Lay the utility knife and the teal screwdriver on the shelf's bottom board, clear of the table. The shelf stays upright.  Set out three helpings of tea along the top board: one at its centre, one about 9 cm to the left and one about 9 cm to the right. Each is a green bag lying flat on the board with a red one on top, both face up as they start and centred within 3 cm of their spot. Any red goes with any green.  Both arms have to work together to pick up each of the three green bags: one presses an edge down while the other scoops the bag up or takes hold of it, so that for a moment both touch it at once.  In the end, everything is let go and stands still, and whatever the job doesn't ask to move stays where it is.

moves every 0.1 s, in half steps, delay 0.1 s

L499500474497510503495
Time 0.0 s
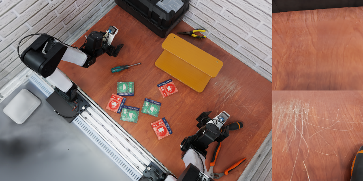C574 R599724279569545556568488427089 L474726387550550571577512437089

L497500447493522504495
L495498420490532506492
L499496406488540508492
L500502418488538508492
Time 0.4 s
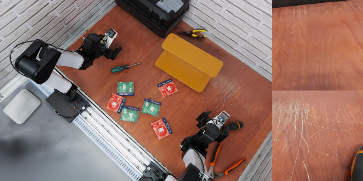C574 R599724279569545556568488427089 L474726382554552566573511432082

L498512412485540510492
L494520405481542511492
L491518410482538510492
L492516412482538510492
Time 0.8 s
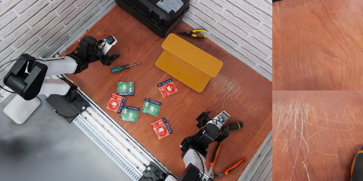C574 R599724279569545556568488427089 L474724368565556552558509419068

L492520414482536510495
L492520417484534512500
L493518427487530509500
L494516447488522508500
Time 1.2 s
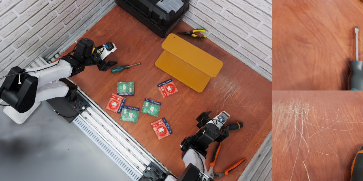C574 R599724279569545556568488427089 L473724358570560539544506411062

L496514453488518505500
L498512457490518503500
L500506460494518502500
L500504463494516502500
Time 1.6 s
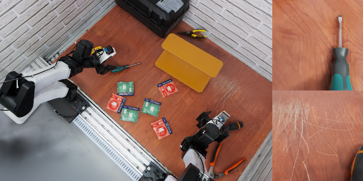C574 R599724279569545556568488427089 L472725353570564531538503408062

L500504466494516502500
L500502466494516502500
L501502465494516502500
L504498470496514501500
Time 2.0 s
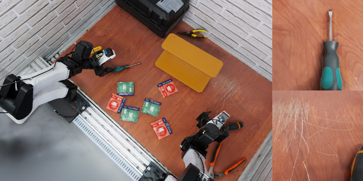C574 R599724279569545556568488427089 L471726350571566527534502406062

L505496478497512500500
L505496485499508498500
L505494488500508497500
L506494489500508497500
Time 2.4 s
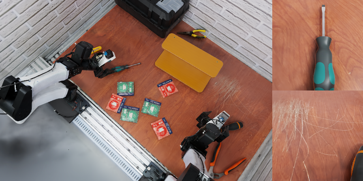C574 R599724279569545556568488427089 L471726347570567525532501405062

L505494490500506497500
L503496492499506498500
L503496495
L503498497
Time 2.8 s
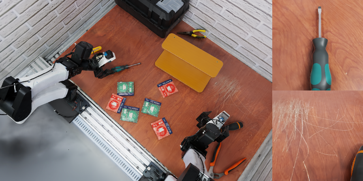C574 R599724279569545556568488427089 L471726346572566523530501405062

L503496500
L503496503
L503498503
L501496504
L501496504
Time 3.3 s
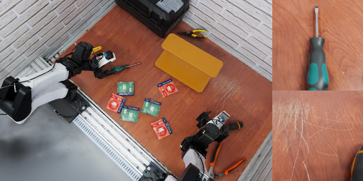C574 R599724279569545556568488427089 L471726346572566522529500404062

L501496504
L501496504
hold
hold
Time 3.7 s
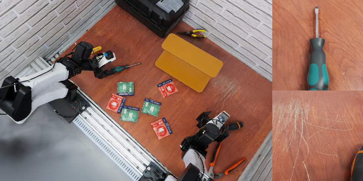C574 R599724279569545556568488427089 L471726346572566522529500404062

hold
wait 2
L511518504
L522534505
L526550506
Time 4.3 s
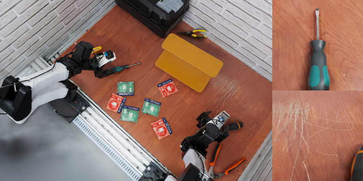C574 R599724279569545556568488427089 L472726346572566521528501404062

L521562506
L511556509503492497500
L509540516508492493500
L504528517509492492500
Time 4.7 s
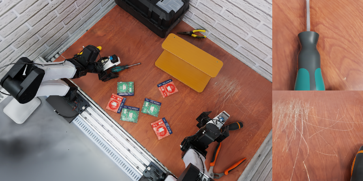C574 R599724279569545556568488427089 L475736345571569517526497403062

L503524513510492494500
L499516508507492496495
L493514501502492499495
L489514496498492501492
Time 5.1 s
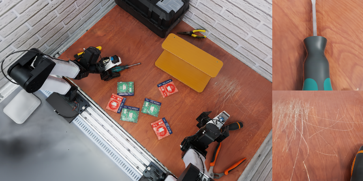C574 R599724279569545556568488427089 L477738348573565521526501403059

L488514495497494503492
L488514495497494503492
L488514495495494504492
L488514495495494504492
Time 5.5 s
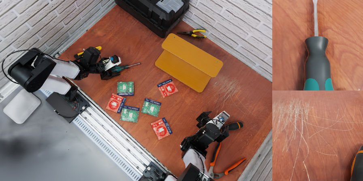C574 R599724279569545556568488427089 L477739348574564522527502404048

L489514494495496504492
L489514494497498505492
L491514492497498505492
L491514492495498507492
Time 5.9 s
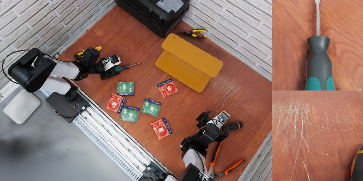C574 R599724279569545556568488427089 L477738348574563523529502404036

L492512491495500507492
L492512491494500505492
L492512491494500505492
L493510492495500504495
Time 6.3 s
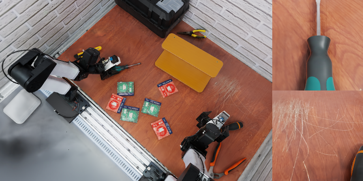C574 R599724279569545556568488427089 L477738348574563524529502404029

L493510492495500504495
L493502492495500504506
L493492492
L495468494
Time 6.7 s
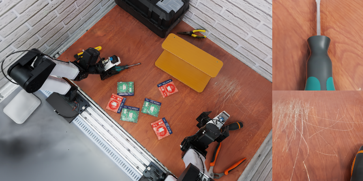C574 R599724279569545556568488427089 L477738348574563524529502404028

L500444497
L505430503
L516418513505502493500
L521430519508504491500
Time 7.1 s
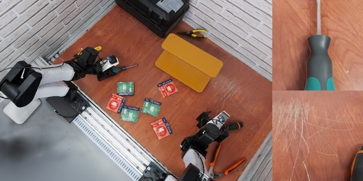C574 R599724279569545556568488427089 L473736345568570521530498405028

L525444520511504488500
L527452522511504485500
L532448528516504481500
L536444532519504479500
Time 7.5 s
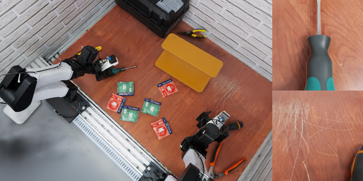C574 R599724279569545556568488427089 L471735343565574517531495405028

L538440535520504477500
L537442534520504477500
L533450529518504482500
L524462522515502484500
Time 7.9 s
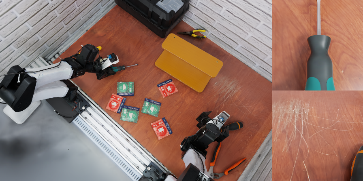C574 R599724279569545556568488427089 L473733344567572518530496405028

L515476514512502490500
L508484509508500493500
L504494505
hold
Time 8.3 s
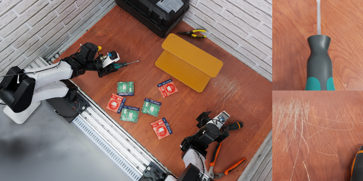C574 R599724279569545556568488427089 L476728347572566522529500404028

hold
L497504500
L497504500
L499504498
L497504497
L497504500
L497504500
L499504498
L499504498
L527504495503500503500
L556504491508502503500
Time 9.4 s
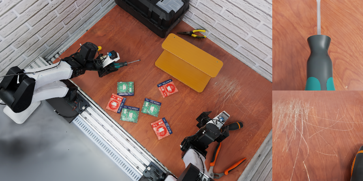C574 R599724279569545556568488427089 L476728347572566522529501404028

L554500496508500501500
L564486513513494497500
L576476521519492494500
L595476516519494494500
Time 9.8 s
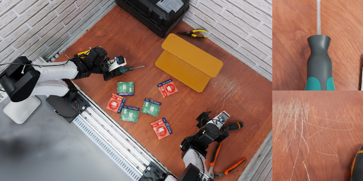C574 R599724279569545556568488427089 L484731343570569519523503403028

L571478515516494494500
L568478521518490493500
L574480518518490493500
L591484511517494496500
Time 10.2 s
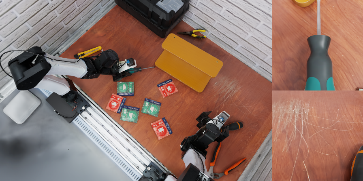C574 R599724279569545556568488427089 L496730342570568522521510403028

L570484511513494494500
L570480514515492493500
L573482511516492494500
L590488504517496498500
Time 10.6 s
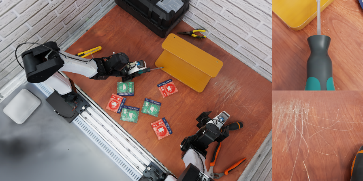C574 R599724279569545556568488427089 L507730341570567525520516403028

L568488505513496497500
L564488511515494495500
L566490509514494498500
L586494502516496500500
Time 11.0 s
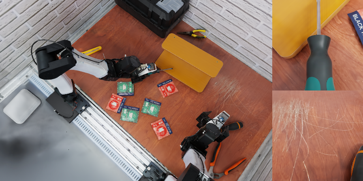C574 R599724279569545556568488427089 L517729340570566528518521404028

L565492502513496497500
L559496504513496500500
L561502506514496504500
L582500500517498504500
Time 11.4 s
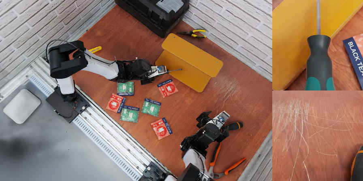C574 R599724279569545556568488427089 L531729339571564531518526405028

L560502499514498504500
L554508501514498507500
L556514510515498508500
L567514511515498508500
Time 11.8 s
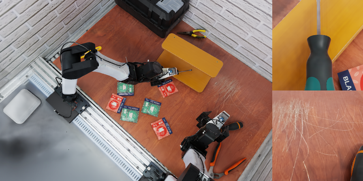C574 R599724279569545556568488427089 L542728337572562533517530406028

L558520519514500507500
L542524527511500506500
L530526535509498508500
L518522530507498508500
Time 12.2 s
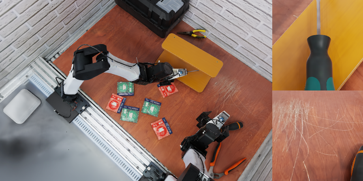C574 R599724279569545556568488427089 L554729338571561535515535408028

L512522532505496506500
L506522534504496505500
L506526534504496505500
L505528530
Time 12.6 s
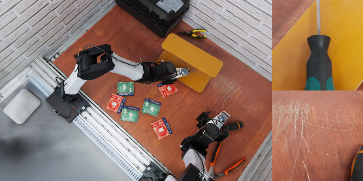C574 R599724279569545556568488427089 L556731341570561536515537408028

L505522525
L506520519
L504520517
L503522516
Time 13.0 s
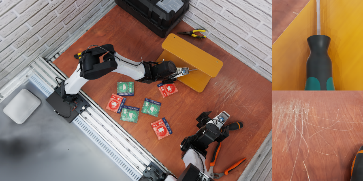C574 R599724279569545556568488427089 L557734342569562536515537408028

L503518516
L500518516
L497520515
L497518515
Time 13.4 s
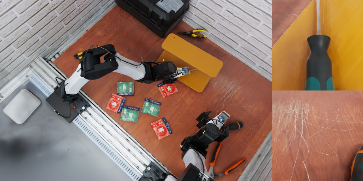C574 R599724279569545556568488427089 L558734343570561537515537408028

L497518515
L495518512
L492518507
L490518503
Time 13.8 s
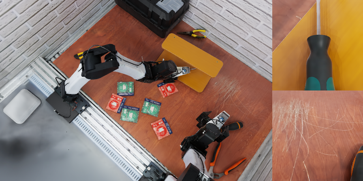C574 R599724279569545556568488427089 L558734344571560537516538409028

L490518501
L490518501
L490518501
L490518501
L490518501
L490516501
L490516501
L490516501
L490516501
L490516501
L490516501
L492516499
L492514499
L492516499
L492514499
L493512501
L493512501
L493512501
L493514501
L493512501
L493512501
L493512501
L493512501
L493512501
L493512501500500503516
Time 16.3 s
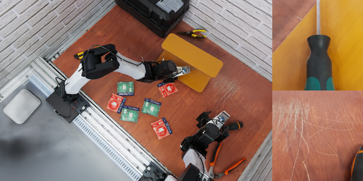C574 R599724279569545556568488427089 L559734344571560537516538409028

L493512501500500503516
L493514498498502504511
L492518488498504507500
L492518488498504507500
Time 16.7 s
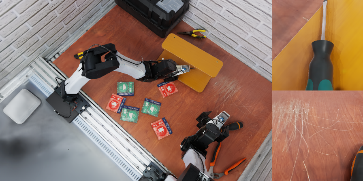C574 R599724279569545556568488427089 L559734346571558539518539410043

L492518488498504507500
R474502501499496511495 L492518488498504507500
R449504502498492523495 L492518488498504507500
R423504503497488534492 L483508480498504507500
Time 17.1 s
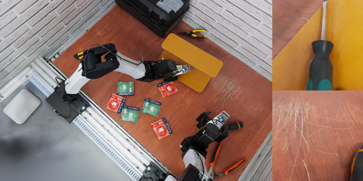C574 R598724278568547556568489427086 L559734346571558539518539410043

R406512504497486542492 L473498475498504507500
R418524500493488541492 L469494474498504507500
R416530498490488543492 L460484469497504508500
R412526499491488545492 L459472464498504507500
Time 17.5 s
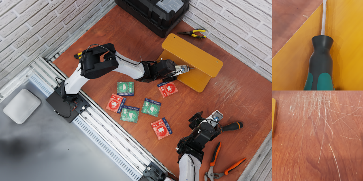C574 R586724279556556561574500433075 L557734346571559539518539410043

R422514501494490539492 L463470466498504504500
R418510502496490541492 L454458468497502503500
R412510502494488545492 L447446466496502501500
R422510501494490539492 L453442467
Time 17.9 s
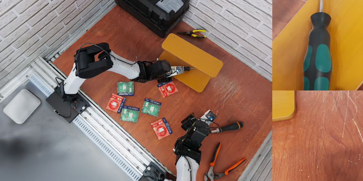C574 R574726279541566563577512437063 L548735344566564539515539409043

R425506501496490538492 L460422481498498489500
R426506500494492536492 L455422491495496485500
R422504501496490538492 L445422500494494484500
R439498503498492528492 L469420500496496480500
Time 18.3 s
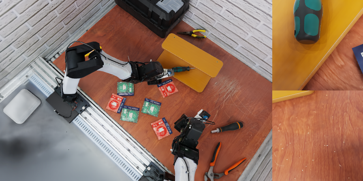C574 R563727279525574563577524441052 L535737341559572537512538408043

R442498503498492528492 L471420509495494478500
R437496504498492531492 L469420510496494477500
R426496506497490534492 L455418512493494477500
R441492506499492527492 L474418509495494475500
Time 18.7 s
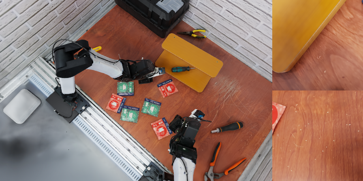C574 R554728279512577562575534444040 L522737343553576537513536408043

R440494504499492530492 L478418511496494474505
R437492504499492530492 L479416510496496471505
R426492506500490534492 L464416513495494473500
R440490507499490527492 L482416513498496473500
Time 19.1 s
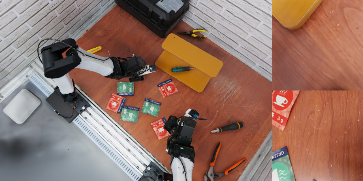C574 R545729280498578562572544447028 L509737345548580536516533407048

R440490507499492530492 L485418513499496472500
R434492506498490531492 L482422513501498473500
R423494506497488534492 L463426516499496474500
R439494505498490528492 L485424516502498475500
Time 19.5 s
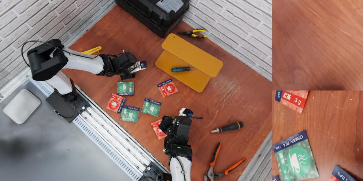C574 R537729280487578562569552449018 L499736347544583535519529406048

R440494507498492528494 L485426516502500475500
R436494508498492531495 L479432515502502477500
R424496507497488534495 L460436518502500477500
R440494507499492527495 L482434516505502478500
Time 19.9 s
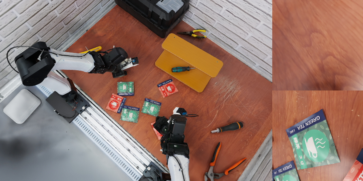C574 R527729280472576559563561452003 L486734349540585534524526406048

R440494507501492528500 L482436516505502478500
R436498505500490531500 L476440518506502479500
R425504501496488535500 L459442522504500480500
R439506497495490528506 L479442518509504479500
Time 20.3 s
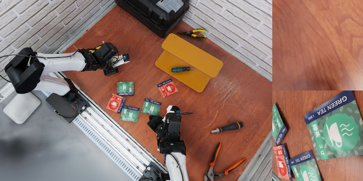C574 R518728282460571558556569454000 L475733351536588532528522407048

R443502499497492527500 L479444518507506481500
R448498500498492525500 L472448519507506483500
R443502499498492525500 L457448527507502483500
R455502497497492521500 L477448522511506482500
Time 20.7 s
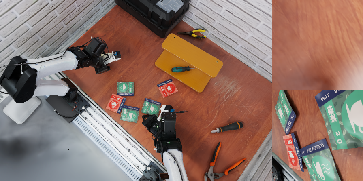C574 R510729282449566555549575455000 L463733353533590529532518407048

R470502496499494514500 L476452521513508484500
R485500497499496508500 L470454523511508485500
R489502494500498506500 L454452532512504487500
R491506492 L474452528515508487500
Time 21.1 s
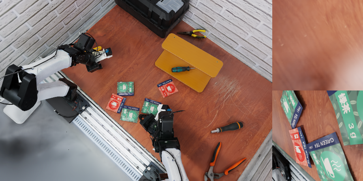C574 R506728283444563555545578456000 L452732354529592525536514408048

R492506491 L475450532518510487500
R492504494 L469446540519510489500
R495502497 L452444552521506490500
R497504497 L471442552523510490500
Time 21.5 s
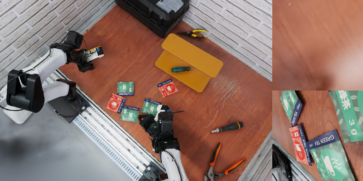C574 R505728282443562554544578456000 L441733354527594520539508408048

R500504497 L469446550525512492500
L465448551523512493500
L455448555525508495500
L460450558526510496500
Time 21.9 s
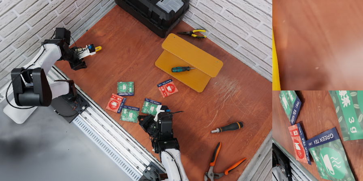C574 R505729281443562553544578456000 L431732356526595516541504409048

L482452553529512496500
L486454551528510499500
L486454551528508499500
L482452555528506499500
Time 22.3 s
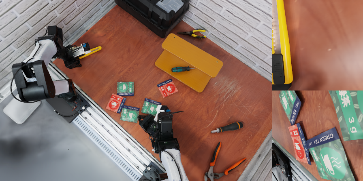C574 R505729281443562553544578456000 L425732357526596514540503408048

L482454555528504499500
L486454554528506499500
L488456553528504499500
L488456553530504501500
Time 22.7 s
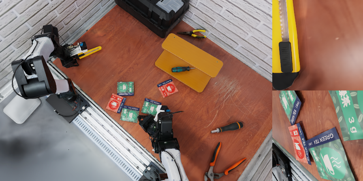C574 R505729281443562553544578456000 L422732357525596513540502408048

L488456553530504501500
L490456553530504501500
L493456553530504501500
L498456552530504501500
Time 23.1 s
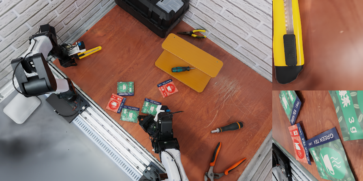C574 R505729281443562553544578456000 L420731358525596513540502408048

L499456551530502501500
L501456550530502501500
L501458550530502501500
L499458551530502501500
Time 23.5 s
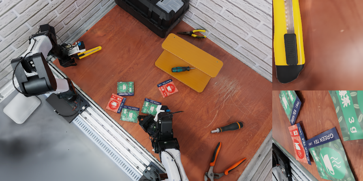C574 R505729281443562553544578456000 L419731358525596513540502408048

L501462547528502499500
L502472536523502499500
L503484521513502500500
L502494509
